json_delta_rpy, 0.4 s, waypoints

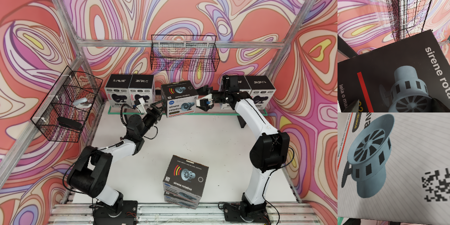R 457 -66 300, 28 89 -36, 56 16 82, 73. L 407 99 296, 80 -57 19, -32 -12 94, 73. Camera -155 54 881, 66 2 -75, 3 -100 0

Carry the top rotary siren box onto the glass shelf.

{"right": {"position": {"x": 17.8, "y": 65.1, "z": -14.8}, "rotation": {"roll": -0.4, "pitch": -1.5, "yaw": 4.4}}, "left": {"position": {"x": 16.2, "y": -33.6, "z": -25.4}, "rotation": {"roll": 0.9, "pitch": -2.6, "yaw": -3.2}, "grip": 0.80}}
